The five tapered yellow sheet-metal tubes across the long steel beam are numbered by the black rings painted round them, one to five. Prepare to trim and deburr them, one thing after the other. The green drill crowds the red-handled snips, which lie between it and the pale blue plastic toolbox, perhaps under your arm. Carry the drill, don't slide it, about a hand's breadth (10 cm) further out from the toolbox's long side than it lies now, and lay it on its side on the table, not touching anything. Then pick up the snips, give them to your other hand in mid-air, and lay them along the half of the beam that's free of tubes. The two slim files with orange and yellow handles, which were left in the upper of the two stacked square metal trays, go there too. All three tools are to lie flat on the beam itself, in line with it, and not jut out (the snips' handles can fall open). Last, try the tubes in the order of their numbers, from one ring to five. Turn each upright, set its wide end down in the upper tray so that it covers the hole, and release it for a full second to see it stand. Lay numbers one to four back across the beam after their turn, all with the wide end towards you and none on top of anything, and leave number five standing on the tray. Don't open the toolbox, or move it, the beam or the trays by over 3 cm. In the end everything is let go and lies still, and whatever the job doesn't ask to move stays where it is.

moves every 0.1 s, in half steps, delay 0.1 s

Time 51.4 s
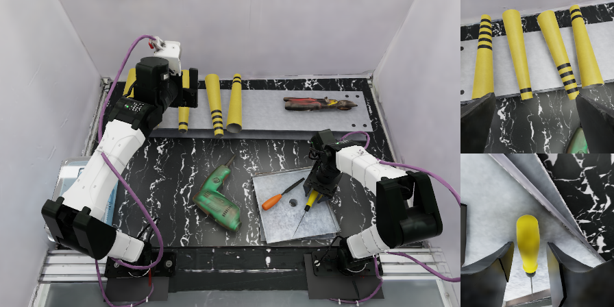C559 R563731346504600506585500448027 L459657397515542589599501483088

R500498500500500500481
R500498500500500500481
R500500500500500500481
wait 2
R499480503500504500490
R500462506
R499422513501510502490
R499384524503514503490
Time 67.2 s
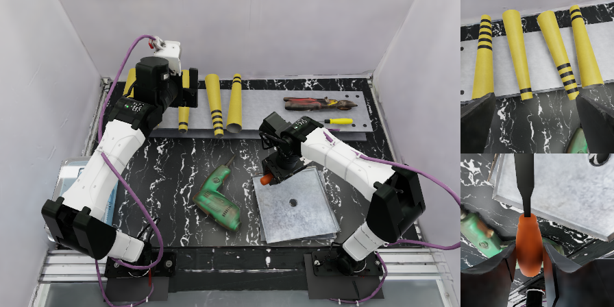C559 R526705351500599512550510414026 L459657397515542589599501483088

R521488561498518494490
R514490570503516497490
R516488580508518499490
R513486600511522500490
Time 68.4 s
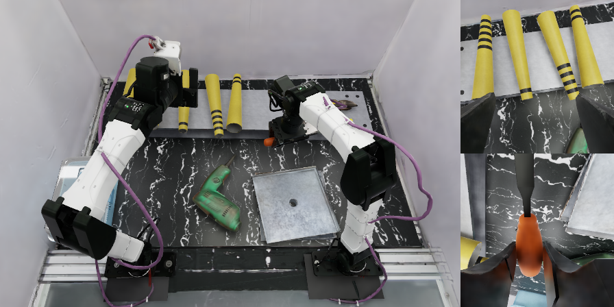C559 R530704382502599515524514404026 L459657397515542589599501483088

R519492592513520499490
R523496588510520498490
R521492589510522498490
R518488607514524498490
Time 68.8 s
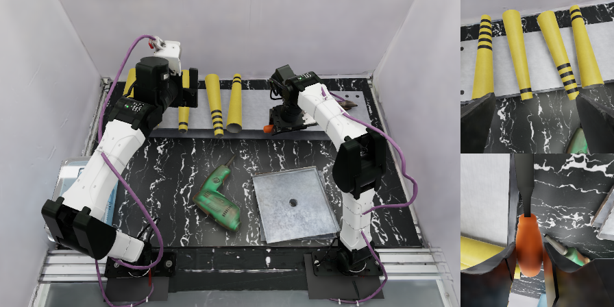C559 R531704396502598519513519403026 L459657397515542589599501483088

R521494587512520497490
R524510579507520497490
R525520572505518496490
R523520577507518497490
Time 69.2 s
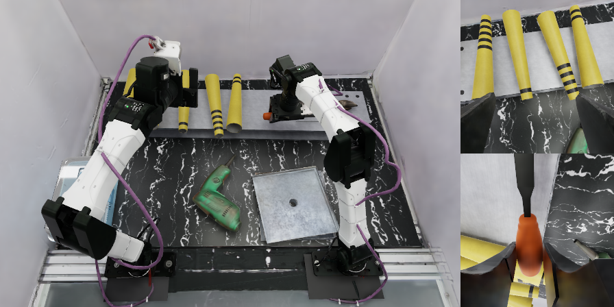C559 R531705407503597523505522403026 L459657397515542590599501483088

R522534563504514494490
R522538543501510493490
R517532532502506495490
R516524528504504494490
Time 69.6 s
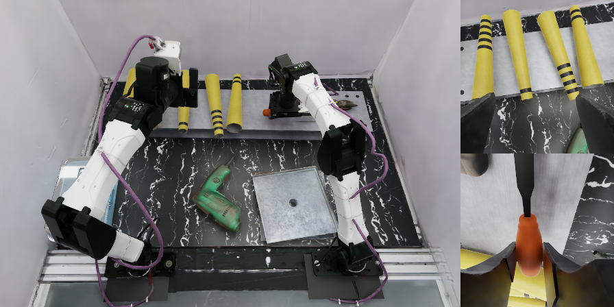C559 R532712414505598521499521402026 L459657397515542589599501483088

R516514528507502495490
R516518528505502496490
R517522525505502496490
R517528525502502495490
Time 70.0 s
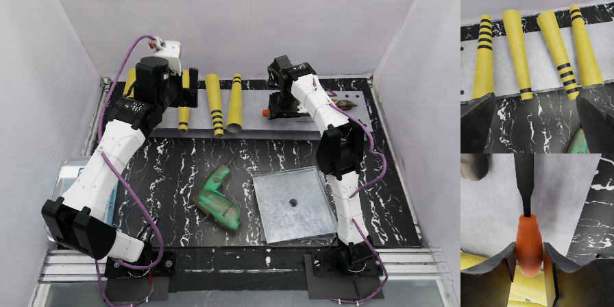C559 R532713415504597522499522403026 L459657397515542590599501483089

R516528524502502495490
R516530524
R516524524502502495490
R515516522502502495490
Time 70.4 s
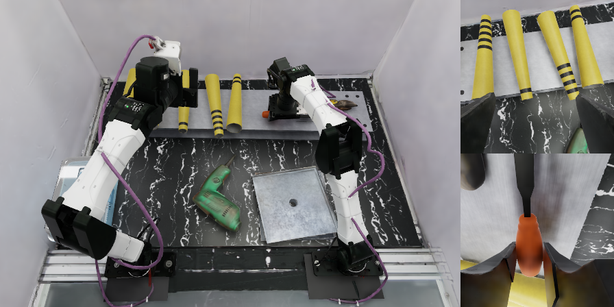C559 R532716416505598521499521402026 L459657397515542590599501483089

R517514519502502495490
R517508519504502494490
R517500519505502496490
R517498519507502495490
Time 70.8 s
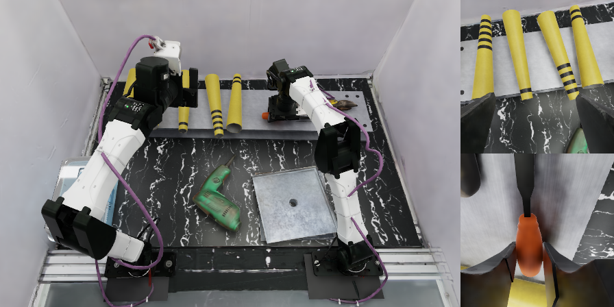C559 R532718416505598520499520402026 L459657397515542590599501483089

R514498518506502498490
R511498515
R502498510
R498498505
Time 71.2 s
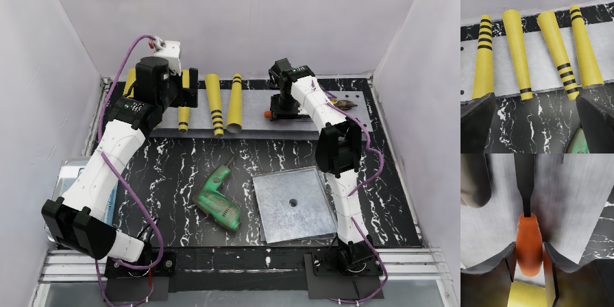C559 R534718418507597522497522402026 L459657397515542590599501483089

R496496502
R496498500
R497498497
R497498497
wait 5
R497500499500498500520
R499500498500498500520
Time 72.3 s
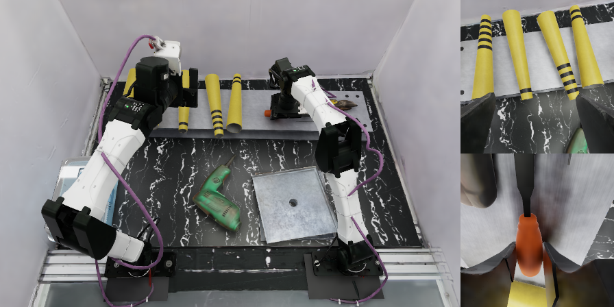C559 R534718419507597523497523403026 L459657397515542590599501483089

R499500498500498500519
hold
hold
hold
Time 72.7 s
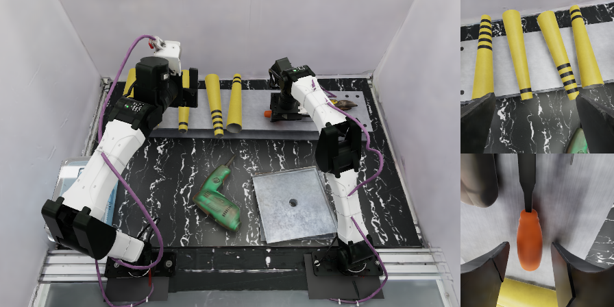C559 R534718419507597523498523403045 L459657397515542590599501483089

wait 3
R499482492 L496518512494498502500
R497464488500500500500 L494536526488494503500
R498444484503500501500 L490558543479492502495
R497424482 L486576556475490502495
R496410480508500503500 L484582554470488501495
